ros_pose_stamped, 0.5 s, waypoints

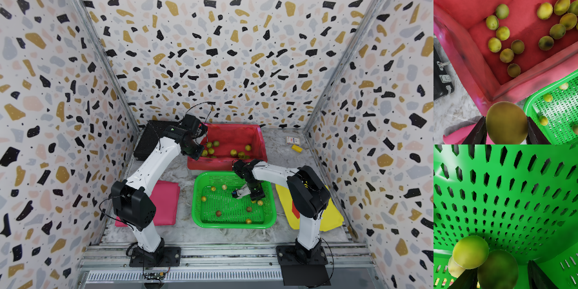R 268 -158 32, 3 -33 -94, 99 16 -3, 51. L 382 147 232, 41 -16 -90, -51 -86 -8, 42. Camera -121 69 891, 64 -2 -77, -1 -100 2
right_pose: {position: {x: 0.2683, y: -0.1575, z: 0.0319}, orientation: {x: 0.637, y: 0.753, z: -0.117, w: 0.118}}
right_gripper: {position: 0.0511}
left_pose: {position: {x: 0.3820, y: 0.1473, z: 0.2317}, orientation: {x: 0.937, y: -0.268, z: 0.224, w: 0.021}}
left_gripper: {position: 0.0416}

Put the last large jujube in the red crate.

right_pose: {position: {x: 0.2687, y: -0.1582, z: 0.0318}, orientation: {x: 0.633, y: 0.755, z: -0.118, w: 0.120}}
right_gripper: {position: 0.0397}
left_pose: {position: {x: 0.4223, y: 0.1188, z: 0.2323}, orientation: {x: 0.940, y: -0.247, z: 0.232, w: 0.032}}
left_gripper: {position: 0.0375}
